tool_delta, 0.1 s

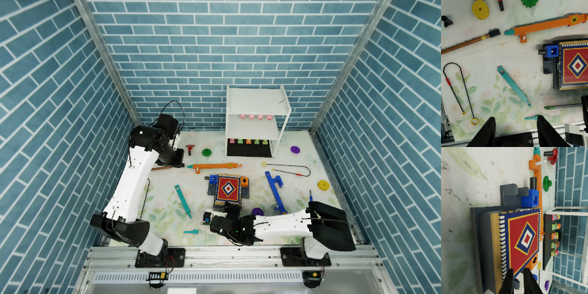R 32 800 314, -18 55 81, 5 -82 57, 12. L -179 600 407, 4 95 30, 99 0 -14, 45. Camera 892, 0 78 63, 100 0 0

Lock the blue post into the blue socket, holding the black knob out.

R476496495504496513499 L500500500500500500499
